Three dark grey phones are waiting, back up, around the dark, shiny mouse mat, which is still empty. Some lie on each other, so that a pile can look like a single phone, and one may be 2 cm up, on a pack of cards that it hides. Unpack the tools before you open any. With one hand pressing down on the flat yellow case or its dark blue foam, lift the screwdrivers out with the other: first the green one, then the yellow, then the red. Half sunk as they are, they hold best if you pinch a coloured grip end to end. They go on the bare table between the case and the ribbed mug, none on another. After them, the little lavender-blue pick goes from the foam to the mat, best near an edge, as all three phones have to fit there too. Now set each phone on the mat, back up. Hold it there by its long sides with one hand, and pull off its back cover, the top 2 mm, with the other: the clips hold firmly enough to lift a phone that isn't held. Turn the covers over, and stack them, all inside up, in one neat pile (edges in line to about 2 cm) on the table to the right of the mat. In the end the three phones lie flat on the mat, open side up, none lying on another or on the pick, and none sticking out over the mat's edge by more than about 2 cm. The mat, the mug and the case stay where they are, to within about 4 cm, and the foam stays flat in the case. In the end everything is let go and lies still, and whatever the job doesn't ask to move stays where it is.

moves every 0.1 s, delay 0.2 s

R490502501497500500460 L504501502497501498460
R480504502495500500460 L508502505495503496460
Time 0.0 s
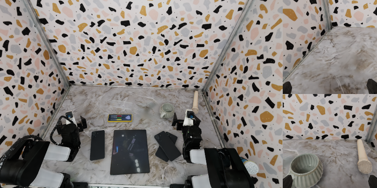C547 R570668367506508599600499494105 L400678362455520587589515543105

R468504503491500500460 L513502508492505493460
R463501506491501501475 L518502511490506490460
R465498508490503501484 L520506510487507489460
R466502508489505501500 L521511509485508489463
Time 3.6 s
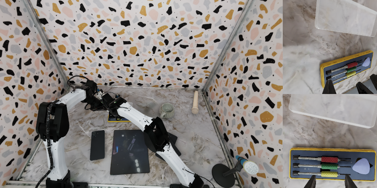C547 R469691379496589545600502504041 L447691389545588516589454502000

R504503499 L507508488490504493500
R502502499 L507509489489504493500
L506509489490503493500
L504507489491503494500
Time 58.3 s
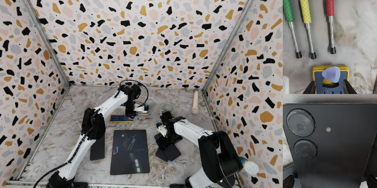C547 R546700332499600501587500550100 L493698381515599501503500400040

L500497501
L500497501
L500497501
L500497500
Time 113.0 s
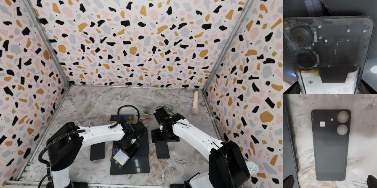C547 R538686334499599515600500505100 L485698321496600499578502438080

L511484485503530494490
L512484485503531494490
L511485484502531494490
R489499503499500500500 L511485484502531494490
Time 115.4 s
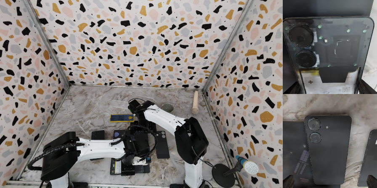C547 R509687344500600503600500504100 L489701304498600499508499400080

R499508491497499499500 L506492501501502496490
R500508490497499499500 L506493501501502496490
R500508490497499498500 L506493501501501497490
R500508489497499498500 L504494501
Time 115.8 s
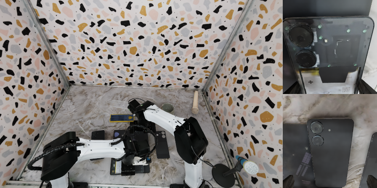C547 R508687345499600504600501504100 L490701304499600499506499400080

R501507490497499499500 L503496501
R502505493 L502497501
R501502497 L502497501
L502498501
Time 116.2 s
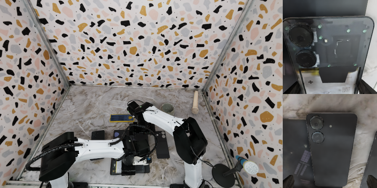C547 R508689342500600502600500505100 L490700304501600500506500400080

L501498500
hold
hold
hold
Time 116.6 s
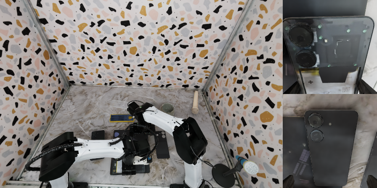C547 R508689342500600501600500505100 L491700304502600500506500400080

hold
L499502500
L500503500
L500507499
L500510499
R500505500 L500512499
R500510500 L499514499
R500521498 L497515499
R500530498 L495516498
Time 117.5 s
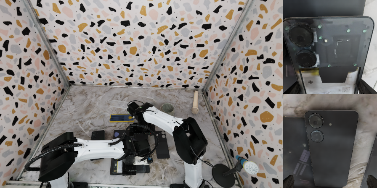C547 R508690342499600501600501505100 L492700304503600501505501400080

R499532499 L495515498
R496530501 L495514498
R495520503 L495513499
R494513503 L495513499
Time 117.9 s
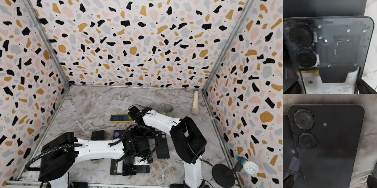C547 R509698340501600500600499505100 L492700304504600501505501400080

R495507502 L494513498499499503516
R497505501 L495512499499499503516
R499505499 L496510499499499502513
R500505498 L497508499
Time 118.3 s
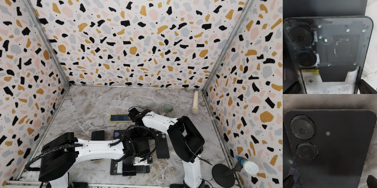C547 R508701341499600502600501504100 L492701304504600501505501400088

R500505498 L497506499
R500505498 L498503500
R500504498 L499496500
R500502499 L499491500
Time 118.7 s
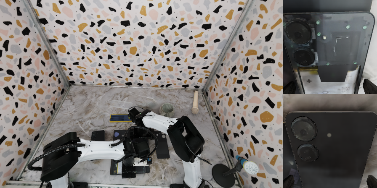C547 R508702341499600502600501504100 L491703304502600500505500400094

L499477500
L500464500501498499500
L505462503505493495500
L507464504508488492500
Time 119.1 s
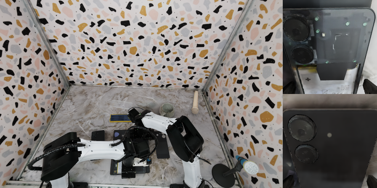C547 R508703341499600501600501505100 L491702303501600500506500400094

L507473507511483490500
L509480509513480489500
L509486511514478488500
L511487513515477487500
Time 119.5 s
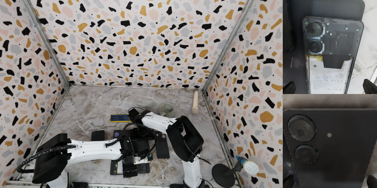C547 R508703341499600501600501505100 L493695304506600505517504401094

L514486515516476486500
L516484516517476484500
L516483516517475484500
L515482517517475484500
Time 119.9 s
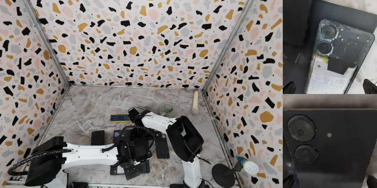C547 R508703341499600501600501505100 L494695305511598518537513408094

L515481518517475483500
L514481518518475483500
L513481518518475483500
L514481518518474483500
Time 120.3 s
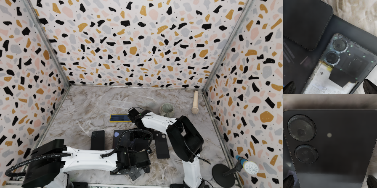C547 R508703341499600501600501505100 L497695307515593533557519420094

L513482518518474484500
L512485518518474485500
L512487518518474486500
L513484519518474485500
